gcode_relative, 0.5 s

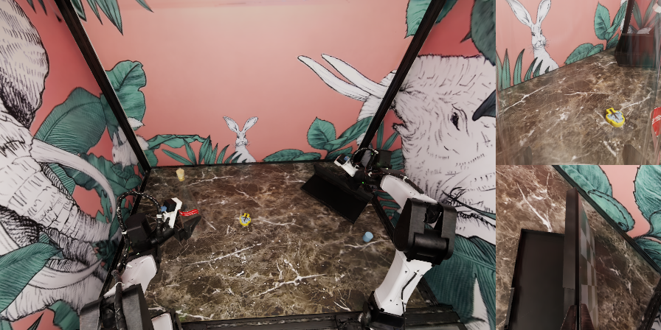R 508 -361 150, 67 32 -67, 64 -70 31, 4. L 337 265 182, 73 -66 -19, -67 -74 2, 73. Camera -83 79 850, 70 -4 -72, -5 -100 0

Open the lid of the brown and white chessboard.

T1 G91 G1 X2.0 Y-1.4 Z1.2 A0.3 B0.6 C-0.3 S0.0
T2 G91 G1 X0.0 Y0.0 Z0.0 A0.0 B0.0 C0.0 S32.1
